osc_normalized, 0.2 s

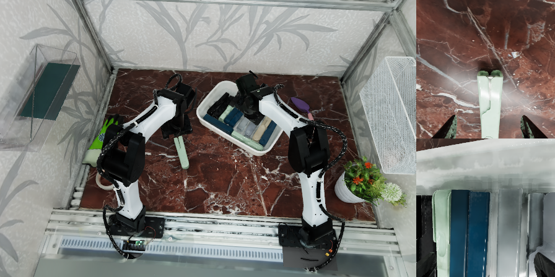R 483 -83 68, 42 5 -91, -50 -82 -27, 93. L 339 188 88, 7 6 -100, 34 -94 -3, 63. Camera -134 45 950, 47 2 -88, 6 -100 1

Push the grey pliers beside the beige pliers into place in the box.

[-0.001, 0.002, -0.001, 0.000, 0.000, 0.000, -1.00, 0.000, 0.000, 0.000, 0.000, 0.000, 0.000, -0.34]
